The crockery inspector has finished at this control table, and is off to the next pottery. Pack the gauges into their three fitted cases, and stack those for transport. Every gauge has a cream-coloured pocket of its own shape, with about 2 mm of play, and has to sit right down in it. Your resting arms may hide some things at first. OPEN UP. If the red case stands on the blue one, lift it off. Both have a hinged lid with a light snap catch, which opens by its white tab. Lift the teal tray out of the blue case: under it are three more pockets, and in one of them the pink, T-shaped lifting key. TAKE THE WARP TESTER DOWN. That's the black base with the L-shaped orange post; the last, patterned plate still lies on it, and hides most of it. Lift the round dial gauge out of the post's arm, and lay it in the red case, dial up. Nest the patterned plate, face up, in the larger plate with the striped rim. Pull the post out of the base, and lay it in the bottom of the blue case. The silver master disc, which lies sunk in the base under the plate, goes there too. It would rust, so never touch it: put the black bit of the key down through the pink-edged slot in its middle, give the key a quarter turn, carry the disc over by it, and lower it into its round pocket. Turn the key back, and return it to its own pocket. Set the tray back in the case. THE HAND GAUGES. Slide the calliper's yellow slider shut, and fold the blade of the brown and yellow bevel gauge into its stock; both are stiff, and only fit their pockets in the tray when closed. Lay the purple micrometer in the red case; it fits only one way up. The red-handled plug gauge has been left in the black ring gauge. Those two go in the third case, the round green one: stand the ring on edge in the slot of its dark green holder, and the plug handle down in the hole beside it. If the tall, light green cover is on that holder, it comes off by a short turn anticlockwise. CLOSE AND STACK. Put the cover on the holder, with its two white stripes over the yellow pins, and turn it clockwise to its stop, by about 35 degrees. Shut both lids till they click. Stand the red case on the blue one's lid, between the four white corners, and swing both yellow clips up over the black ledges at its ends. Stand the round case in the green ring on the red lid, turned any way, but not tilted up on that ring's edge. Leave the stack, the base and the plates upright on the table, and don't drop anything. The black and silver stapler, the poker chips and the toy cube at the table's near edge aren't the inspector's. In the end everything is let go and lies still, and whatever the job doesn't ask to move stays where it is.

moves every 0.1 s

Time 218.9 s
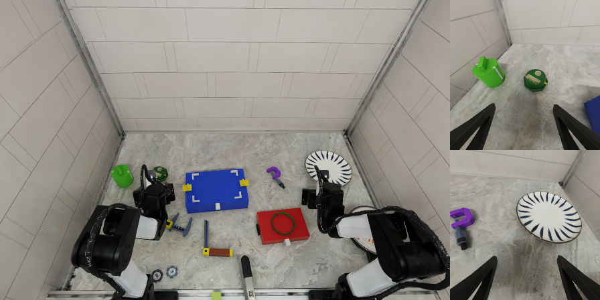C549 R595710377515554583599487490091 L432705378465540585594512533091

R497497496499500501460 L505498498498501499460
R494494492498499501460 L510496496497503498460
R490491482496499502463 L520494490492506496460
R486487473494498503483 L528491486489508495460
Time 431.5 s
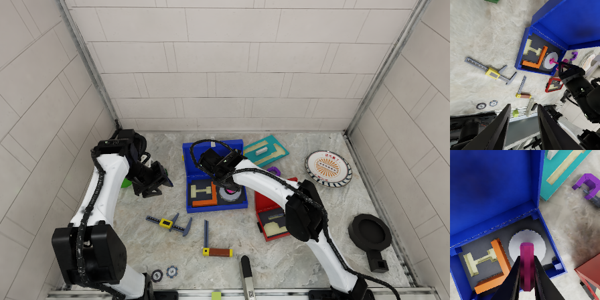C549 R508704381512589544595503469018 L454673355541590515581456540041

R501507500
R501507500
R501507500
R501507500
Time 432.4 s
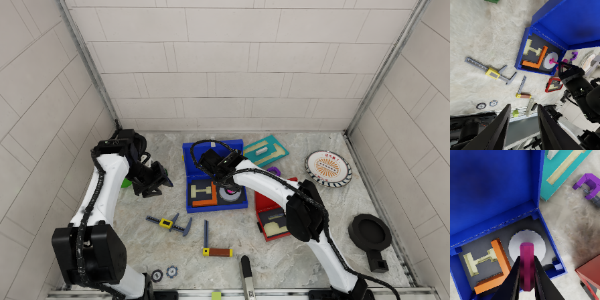C549 R508704380511589545595503469018 L454673355541590515581456540041

R501503499
R501500497
R500498497
R498494497
R498494497
R499494497
R499495498
R499495498
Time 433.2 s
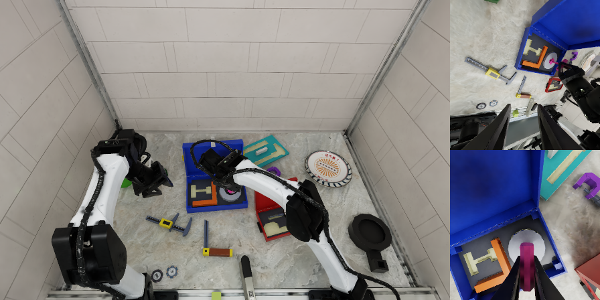C549 R508704380511589544595503469018 L454673355541590515581456540041

R499495498
R499495498
R499495499
R500497499
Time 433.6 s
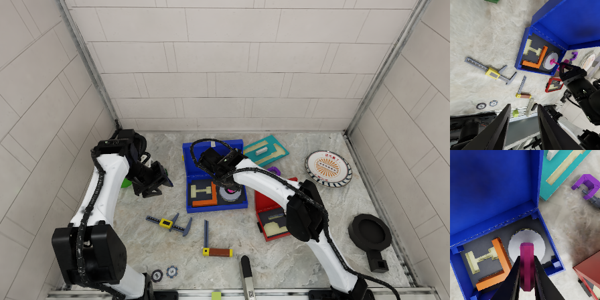C549 R508702380512589544595503469018 L454673355541590515581456540041

hold
hold
hold
R499500502
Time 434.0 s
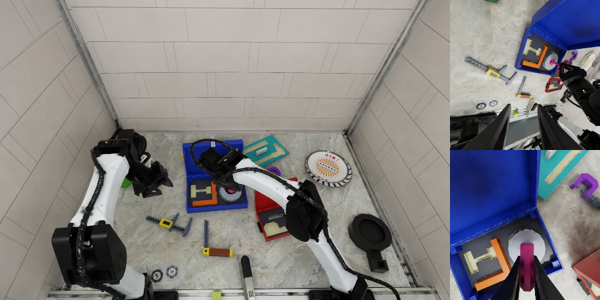C549 R509702380512589543595502469018 L454673355541590515581456540041

R499499502
R499499502
R499499502
R499499502
R499499501
R499499501
R499499501
R499499501
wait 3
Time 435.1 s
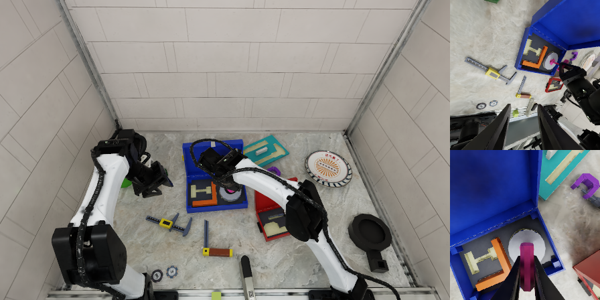C549 R508702380512589543595503469018 L454673355541590515581456540041

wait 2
R500500500
R499501500500499499500
R498504500
R498507501500499500500
R499509500
R500511499
R502512497
